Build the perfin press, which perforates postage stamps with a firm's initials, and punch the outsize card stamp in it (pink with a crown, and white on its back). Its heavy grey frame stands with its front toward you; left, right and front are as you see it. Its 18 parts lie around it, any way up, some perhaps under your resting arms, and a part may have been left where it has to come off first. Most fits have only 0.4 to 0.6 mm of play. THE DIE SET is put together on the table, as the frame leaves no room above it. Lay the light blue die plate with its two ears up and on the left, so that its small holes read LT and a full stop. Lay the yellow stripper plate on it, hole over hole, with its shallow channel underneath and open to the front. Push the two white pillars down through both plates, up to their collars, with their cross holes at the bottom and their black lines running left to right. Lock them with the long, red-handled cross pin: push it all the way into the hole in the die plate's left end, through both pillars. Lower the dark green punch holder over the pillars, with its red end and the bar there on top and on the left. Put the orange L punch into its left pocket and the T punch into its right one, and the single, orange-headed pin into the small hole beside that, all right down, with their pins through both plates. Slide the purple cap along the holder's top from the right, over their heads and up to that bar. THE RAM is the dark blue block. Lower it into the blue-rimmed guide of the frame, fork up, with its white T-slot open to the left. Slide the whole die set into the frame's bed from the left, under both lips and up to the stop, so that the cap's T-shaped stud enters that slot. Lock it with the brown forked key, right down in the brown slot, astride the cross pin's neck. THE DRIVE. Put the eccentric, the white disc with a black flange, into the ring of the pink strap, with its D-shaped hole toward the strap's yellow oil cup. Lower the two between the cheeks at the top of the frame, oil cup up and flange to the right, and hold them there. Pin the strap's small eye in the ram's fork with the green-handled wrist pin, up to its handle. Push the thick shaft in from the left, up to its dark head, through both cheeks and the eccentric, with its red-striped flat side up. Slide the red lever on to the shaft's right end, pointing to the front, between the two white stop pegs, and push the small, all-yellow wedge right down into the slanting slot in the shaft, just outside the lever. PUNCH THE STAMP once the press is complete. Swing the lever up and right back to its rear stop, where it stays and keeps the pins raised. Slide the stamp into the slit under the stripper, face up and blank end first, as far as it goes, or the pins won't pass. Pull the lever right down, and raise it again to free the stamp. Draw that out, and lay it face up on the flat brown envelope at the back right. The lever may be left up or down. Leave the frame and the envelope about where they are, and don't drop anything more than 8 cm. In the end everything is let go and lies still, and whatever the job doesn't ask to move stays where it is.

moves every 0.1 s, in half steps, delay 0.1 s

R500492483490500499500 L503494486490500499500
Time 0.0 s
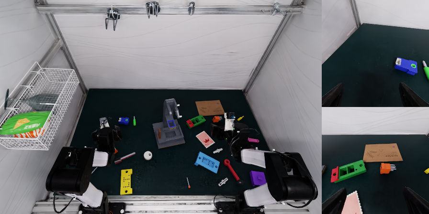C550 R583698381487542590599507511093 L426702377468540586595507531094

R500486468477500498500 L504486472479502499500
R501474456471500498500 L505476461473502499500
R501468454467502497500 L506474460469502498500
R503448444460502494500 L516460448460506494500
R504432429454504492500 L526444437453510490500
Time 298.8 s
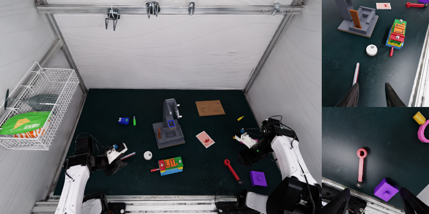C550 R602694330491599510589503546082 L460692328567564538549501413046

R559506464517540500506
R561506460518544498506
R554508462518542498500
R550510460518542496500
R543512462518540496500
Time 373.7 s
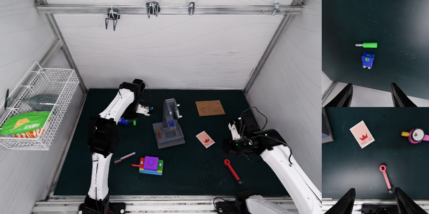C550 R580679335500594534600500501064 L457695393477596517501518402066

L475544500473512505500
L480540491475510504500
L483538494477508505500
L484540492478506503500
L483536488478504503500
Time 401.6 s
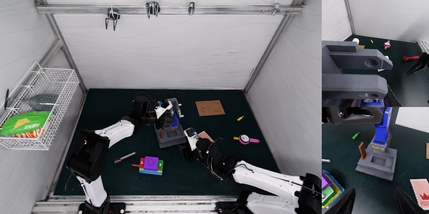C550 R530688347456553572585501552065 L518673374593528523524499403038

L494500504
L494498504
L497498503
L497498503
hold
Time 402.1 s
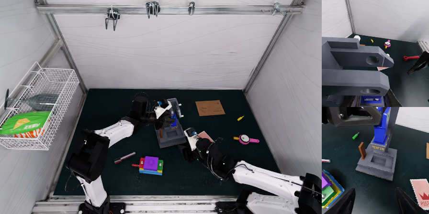C550 R530688347456553572585501552065 L518673374593528524525499403038

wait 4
L500500500500500500508
L498502499
L498504499
L498504499
L500504500
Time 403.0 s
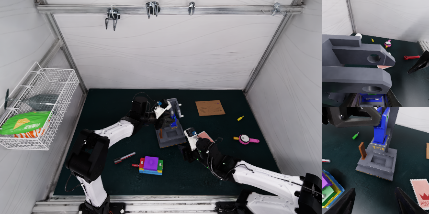C550 R530688347456553572585501552065 L517674374593529524526499403038

L500504500
L500506500
L500510500
L500512500
L502514501
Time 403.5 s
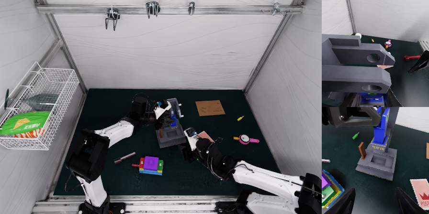C550 R530688347456553572585501552065 L517674374593528525526500403038

L502512501
L501512503
L502512501
L502512501
L501512503
L501512503
L502512501
L502512501
L500510500
L500508500
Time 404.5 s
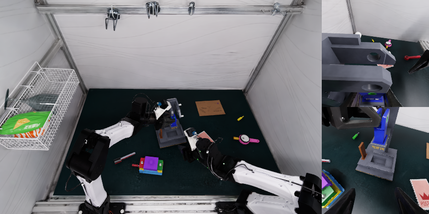C550 R530688347456553572585501552065 L517674375593528525526500403038

L500506500
L500506500
hold
hold
hold
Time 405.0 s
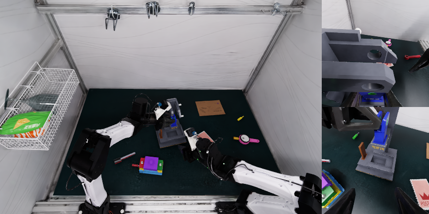C550 R530688347456553572585501552065 L517675375593528524525499403038

hold
L501506498
L503512497
L503514497
L503520497
L504524499
L504524499
L504518499
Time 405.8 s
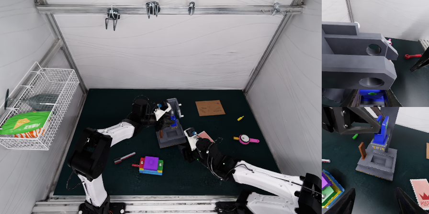C550 R530688347456553572585501552065 L517678375593528524526499403038

L505508498
L505504498
L503502499
L503502499
L503502499
L503502499
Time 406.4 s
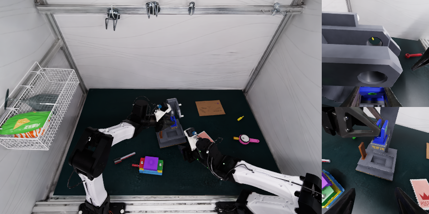C550 R530688347456553572585501552065 L517679375593528524526499403038

hold
hold
L501508503
L501514503
L499514502
L499514502
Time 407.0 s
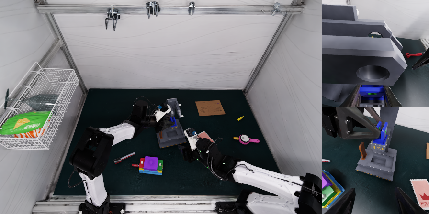C550 R530688347456553572585501552065 L517681375593529524526499403038

L499512502
L502512501
L502508501
hold
hold
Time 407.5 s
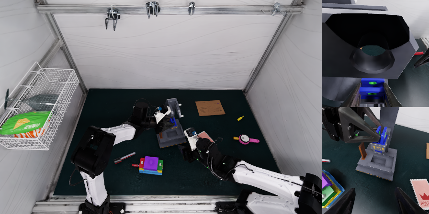C550 R530688347455553572585501552065 L518683375593528525526500403038

hold
L499502502500500500514
L499502502500500500514
L500500500500500500509
hold
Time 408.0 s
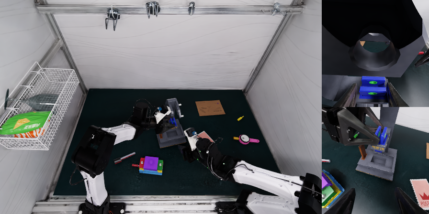C550 R530688347455553572585501552065 L518684375593529525526499403051

L500494500
L500494500
L472488490501502498500
L445482481501504498500
L445480476500506500500
L434486477503508499500
L433492474507510498500
